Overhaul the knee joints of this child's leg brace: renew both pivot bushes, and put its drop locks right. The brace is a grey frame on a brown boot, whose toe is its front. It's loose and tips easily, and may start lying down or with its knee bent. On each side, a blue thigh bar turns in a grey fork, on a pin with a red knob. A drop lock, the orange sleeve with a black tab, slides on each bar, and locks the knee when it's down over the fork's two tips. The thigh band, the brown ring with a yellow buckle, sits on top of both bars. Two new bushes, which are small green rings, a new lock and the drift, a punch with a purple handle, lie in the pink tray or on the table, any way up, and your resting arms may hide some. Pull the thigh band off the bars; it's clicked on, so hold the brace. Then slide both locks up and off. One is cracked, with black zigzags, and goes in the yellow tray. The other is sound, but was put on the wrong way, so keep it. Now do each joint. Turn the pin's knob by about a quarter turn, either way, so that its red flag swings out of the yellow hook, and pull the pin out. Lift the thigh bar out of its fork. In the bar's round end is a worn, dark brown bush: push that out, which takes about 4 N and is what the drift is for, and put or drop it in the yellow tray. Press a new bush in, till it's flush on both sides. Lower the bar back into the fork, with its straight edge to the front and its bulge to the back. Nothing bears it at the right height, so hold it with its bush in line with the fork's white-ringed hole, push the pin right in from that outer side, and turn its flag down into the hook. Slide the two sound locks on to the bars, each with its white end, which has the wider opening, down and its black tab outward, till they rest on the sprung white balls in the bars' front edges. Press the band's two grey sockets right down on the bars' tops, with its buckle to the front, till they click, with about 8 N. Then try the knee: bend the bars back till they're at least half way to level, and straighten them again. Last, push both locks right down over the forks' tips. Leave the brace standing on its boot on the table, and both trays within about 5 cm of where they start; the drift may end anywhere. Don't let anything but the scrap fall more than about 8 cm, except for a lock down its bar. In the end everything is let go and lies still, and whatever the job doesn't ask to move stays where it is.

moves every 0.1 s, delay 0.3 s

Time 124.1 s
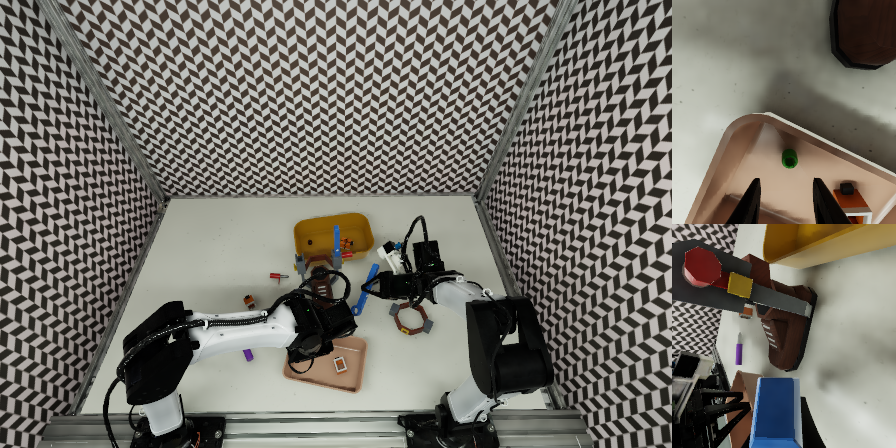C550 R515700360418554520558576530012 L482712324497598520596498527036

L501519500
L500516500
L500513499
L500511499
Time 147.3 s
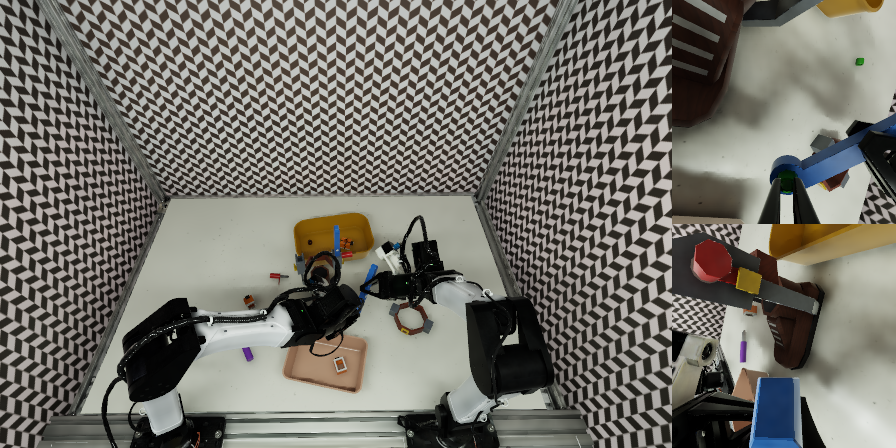C550 R514700359417553518556577530012 L507703344543575550571437533008

R494490495500497507490 L501503499
R493488494500496508490 L501503499
R491486492499495509490 L501504499499501501500
R490484491499495511490 L501505498
R489482490498494512490 L501506497
R489482490499494512490 L501506497
R490483491499494511490 L501506498
R492486493499496509490 L501506498
R492486493499496509490 L501506498
R492486493499496509490 L501506498
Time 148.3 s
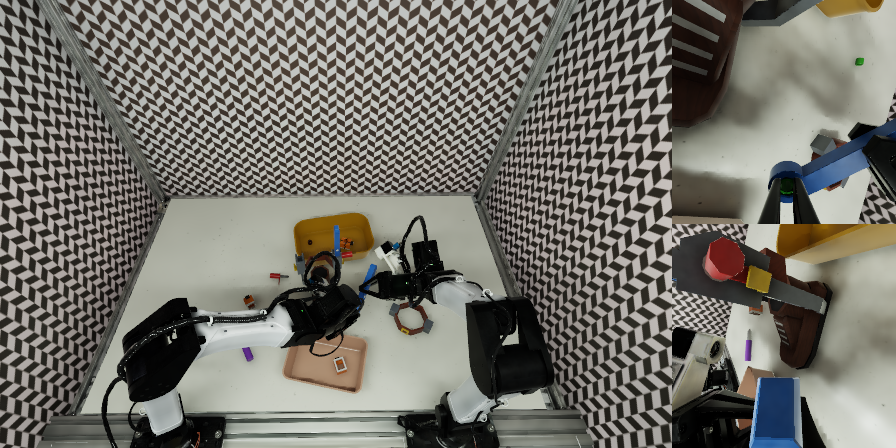C550 R513698358415551516553579531012 L507703344543575550571437533008

R492486493499496509490 L500506499
R492486493499496509490 L500506499
R492487493499496508490 L500506499
R492487493499496508490 L501506498
R493487492499496508490 L501506498
R493488492499496508490 L501506497
R493488492498495507490 L501506497
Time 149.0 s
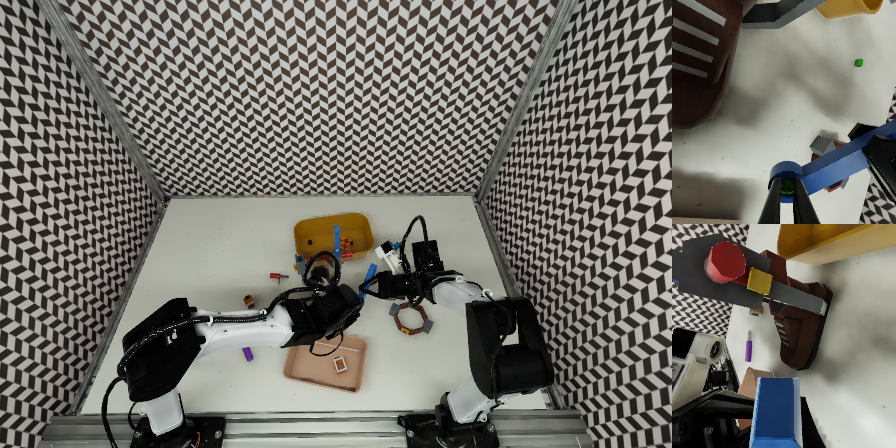C550 R513698359415550517553579531012 L507703345543575551571437533008

R493488492498495507490 L501506497
R493488492498495506490 L501506497
R498494496499498502490 L498499496
R502500500499500498490 L494491494500501500500
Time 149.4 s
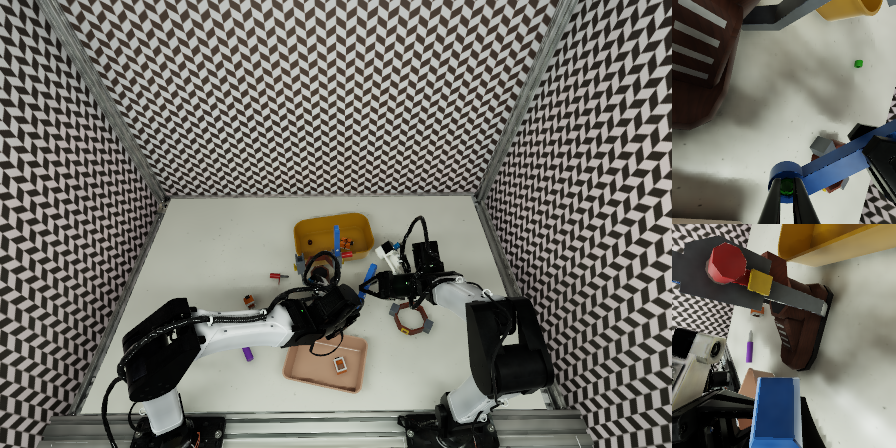C550 R513698359415550517552579531012 L507703345543575551571437533008

R506506502499502495490 L487487488502505501528
R509512505500504491490 L482483484505508501528
R511513507501505490490 L474485482508513503515
R513517510503506487490 L474480484512517502500
R513518510503506486490 L475473490515521500500
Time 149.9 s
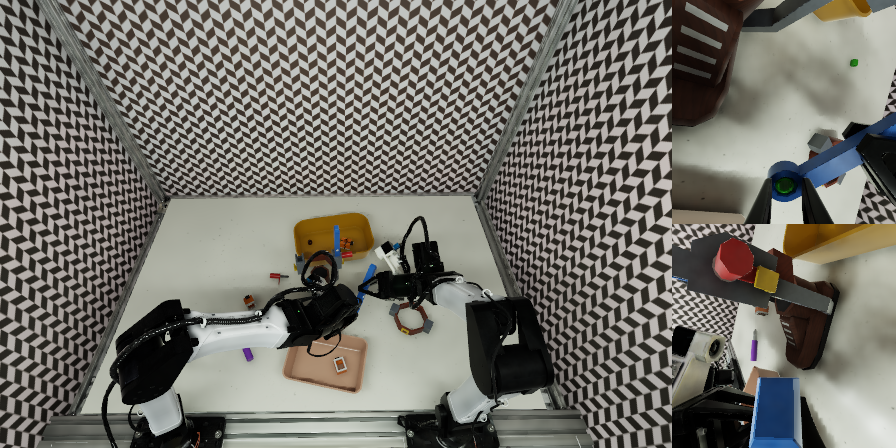C550 R512697357413547515549582530012 L505701343544574551571437531027

R514519511503506485490 L477469495518523498500
R514519511503506485490 L476471503519524497500
R514519511503506485490 L474474506520525498500
R511508507507509482490 L474477511520526498500
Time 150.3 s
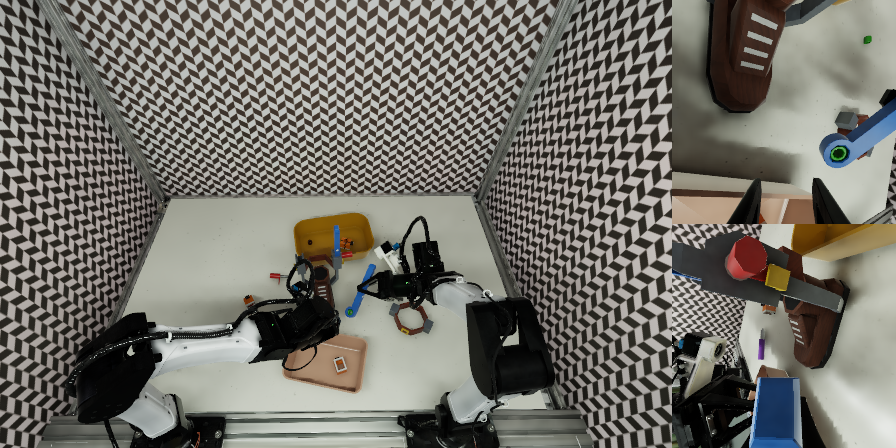C550 R511696357412545514547583529012 L495702336545575547579441517035

R508496503511512479490 L474477513521527498500
R502482501513515478490 L477479515520527498500
R499479500512517478490 L480480515519527498500
R503490505507519479490 L487481513517524497500
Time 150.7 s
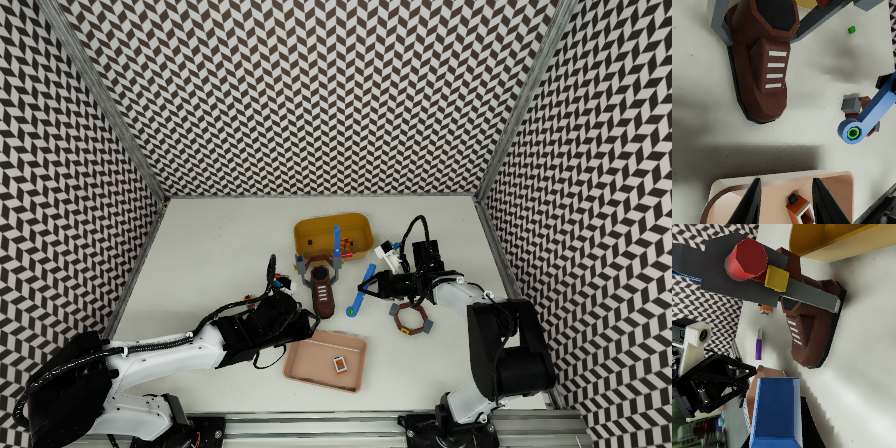C550 R511694357413547516550581532012 L481700337555570546581443490035

R503494510505521480490 L489483512517523497500
R502489515507523480490 L489484513517523497500
R498479517510523480490 L486484516517522497500
R504484520509521484490 L494484511515517497500
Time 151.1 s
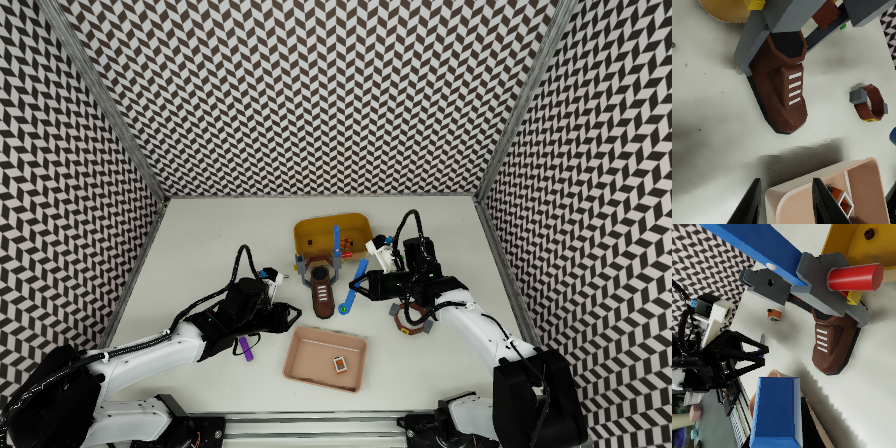C550 R506682352419553526559569542012 L470700341562567542579447469035

R505483524510523485490 L495488511514518498500
R503484525510524484490 L493490514514519498500
R496476523512524483490 L486492521514519498500
R501479524511521486490 L492487518513515498500
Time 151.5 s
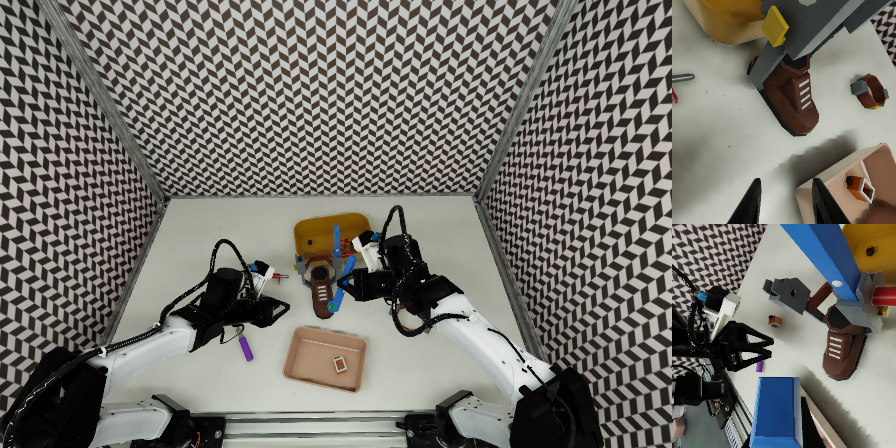C550 R499674350425558533566561543012 L464699345567563539574450454035

R503482529512523486490 L496485517514517498500
R501486531511525484490 L494486518514519498500
R492480530513524483490 L488491523514519499500
R488473531516525484490 L485494525515520499500
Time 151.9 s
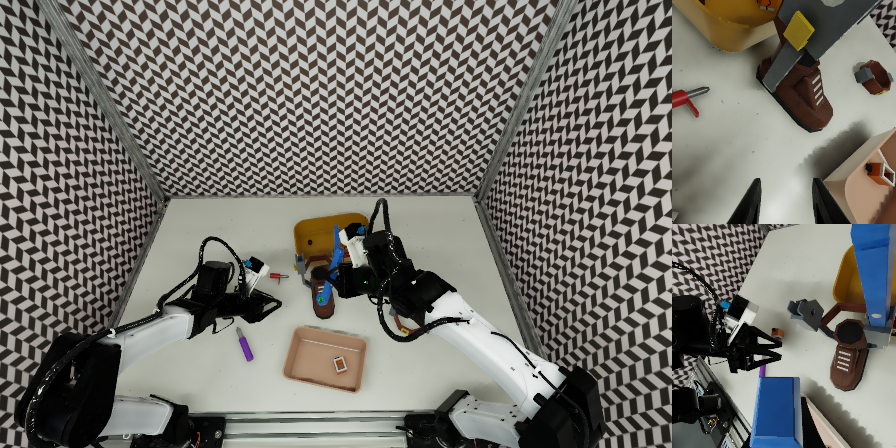C550 R493664350433560544574552543012 L458701349572561534566455440035

R492472536518527483490 L487495523515522499500
R497477537517527484490 L490494521515522499500
R497480541519528482490 L490496522515523499500
R496481544521529481490 L490498523516525499500
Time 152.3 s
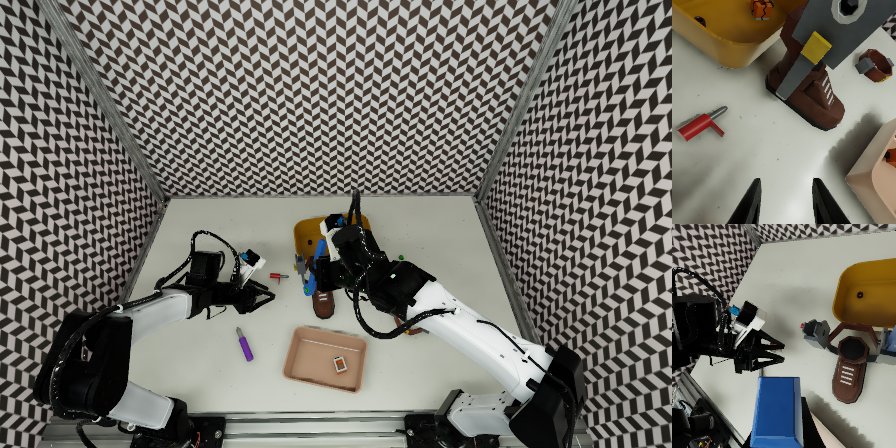C550 R484657352442562553581541541012 L452702356575560529557462427035

R502486539519526484490 L493497517513520499500
R505491541519526484490 L495500516513521499500
R511493541520526484490 L497500514512522499500
R510491538519523486490 L498499515510518498500
